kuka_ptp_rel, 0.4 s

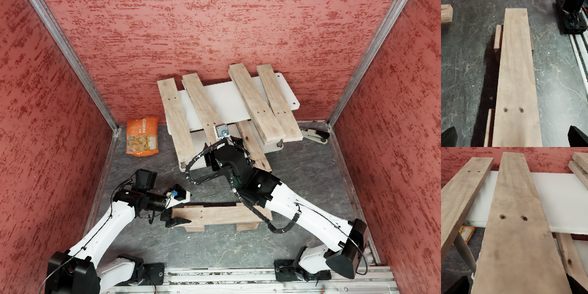R joints 52 84 83 -22 32 13, 341 -13 371, 91 28 -31, 30 -95 2, 80. L joints -16 71 44 -41 53 61, 197 107 168, 0 -83 -55, -100 -1 2, 93. Camera -99 -18 1005, 56 0 -83, -3 -100 -2

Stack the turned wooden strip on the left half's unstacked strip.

R: PTP_REL {A1 0.62, A2 0.67, A3 0.70, A4 -0.21, A5 0.58, A6 0.31}
R: GRIP(79.6)
L: GRIP(93.0)
